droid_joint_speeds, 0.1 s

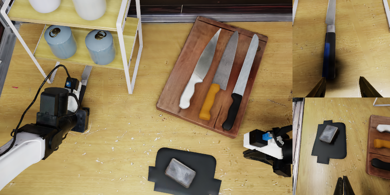R joints -16 75 48 -70 -45 -99, 199 -231 126, 10 71 -69, 99 -16 -2, 0. L joints -12 83 35 -1 -2 0, 347 242 55, 63 -9 -77, -17 -99 -2, 51. Camera -3 -5 855, 44 5 -90, 3 -100 -4

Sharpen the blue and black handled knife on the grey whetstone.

[0.00, 0.00, 0.00, 0.00, 0.00, 0.00, 1.00, 0.11, 0.00, -0.01, 0.00, 0.08, 0.08, 0.42]
